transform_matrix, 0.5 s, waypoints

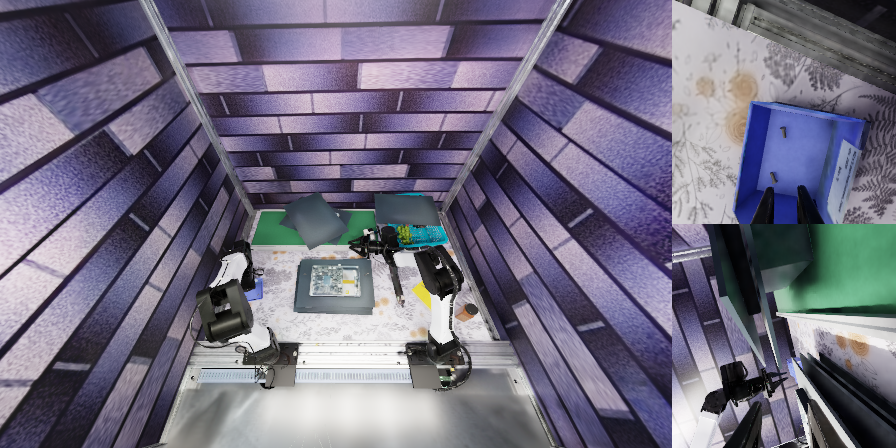R 418 -11 114, 25 94 -23, -23 -18 -96, 32. L 227 445 81, -11 28 -95, 93 38 1, 17. Camera -99 47 920, 63 1 -78, 0 -100 -2
right matrix: 0.941 -0.226 0.253 0.418 -0.295 -0.177 0.939 -0.011 -0.167 -0.958 -0.233 0.114; gripper: 0.032
left matrix: -0.364 0.925 -0.108 0.227 0.883 0.379 0.278 0.445 0.298 0.005 -0.954 0.081; gripper: 0.017

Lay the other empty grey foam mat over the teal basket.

right matrix: 0.979 -0.035 0.202 0.442 -0.203 -0.031 0.979 0.000 -0.028 -0.999 -0.038 0.138
left matrix: -0.361 0.926 -0.109 0.227 0.879 0.378 0.290 0.448 0.310 0.009 -0.951 0.082
